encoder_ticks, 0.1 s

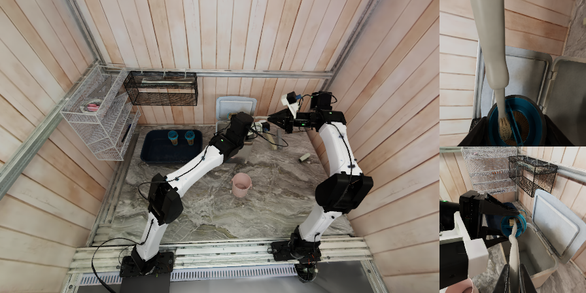R joints -9 103 110 -53 -69 -44, 431 -221 365, 40 88 -26, 91 -42 -1, 9. L joints -49 123 123 -17 -28 66, 471 -114 326, 91 -32 -26, -32 -15 -93, 56. Camera -92 52 865, 61 -8 -79, -9 -100 3
1942,3223,3305,1442,1265,1545,9,1488,3453,3442,1860,1726,2803,56

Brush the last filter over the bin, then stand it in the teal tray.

1941,3223,3309,1436,1267,1528,0,1475,3450,3436,1877,1718,2809,15
